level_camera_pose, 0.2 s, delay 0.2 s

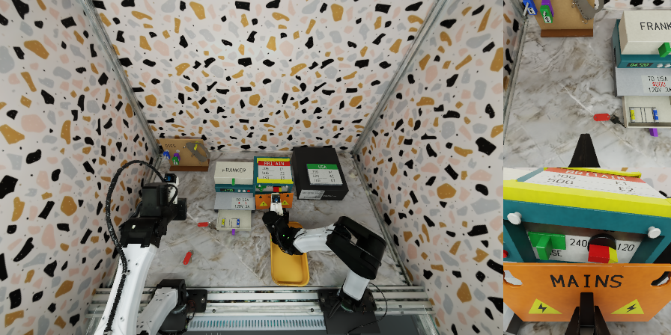R 116 817 452, 1 34 94, 100 -8 2, 12. L -247 656 366, 0 71 70, 100 0 0, 0. Camera 905, 1 78 63, 100 -2 0
R529704363501534594600492502012 L438664342500571570600500500000

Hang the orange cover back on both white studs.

R527698368501525597600500499000
